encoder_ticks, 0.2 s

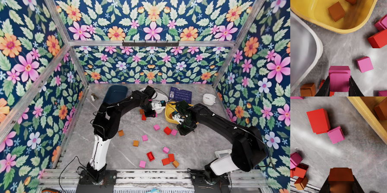R joints 29 84 60 -62 0 -3, 228 -185 98, 5 2 -100, 52 -85 1, 31. L joints -34 120 97 -47 17 42, 366 -8 87, 9 -42 -90, -98 -17 -1, 31. Camera -152 50 875, 65 0 -76, 0 -100 0
2379,3001,2734,1343,2048,2016,31,1664,3411,3147,1515,2245,2526,31

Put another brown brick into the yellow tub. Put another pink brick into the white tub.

2301,3032,2844,1268,2054,1916,0,1669,3406,3226,1478,2210,2402,0
